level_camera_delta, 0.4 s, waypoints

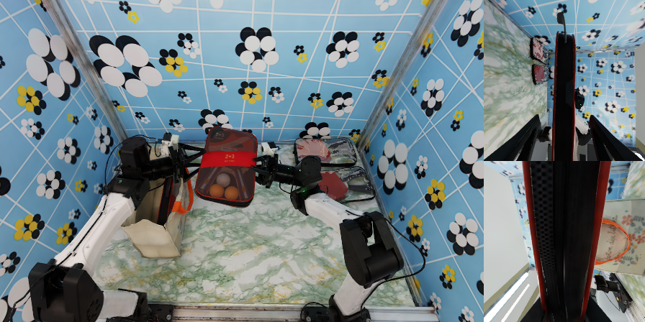R 8 593 460, -98 -16 13, -16 99 0, 26. L -126 570 470, 89 16 42, 18 -98 0, 67. Camera 914, 0 78 63, 100 1 0

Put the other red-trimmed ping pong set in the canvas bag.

R501498500500501500474 L521499506501494499496
